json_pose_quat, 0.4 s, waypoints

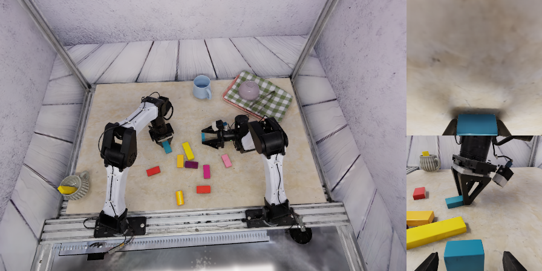R 371 -58 41, 3 100 -7, 100 -3 -3, 59. L 360 131 15, -24 -9 -97, 36 -93 0, 29. Camera -116 -20 955, 48 -3 -88, -6 -100 0
{"right": {"position": [0.371, -0.058, 0.041], "rotation": [0.482, -0.533, -0.503, -0.480], "gripper": 0.059}, "left": {"position": [0.360, 0.131, 0.015], "rotation": [0.022, 0.975, 0.180, -0.128], "gripper": 0.029}}

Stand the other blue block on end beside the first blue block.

{"right": {"position": [0.365, -0.080, 0.058], "rotation": [0.471, -0.539, -0.499, -0.490], "gripper": 0.060}, "left": {"position": [0.360, 0.132, 0.026], "rotation": [0.019, 0.975, 0.181, -0.130], "gripper": 0.020}}
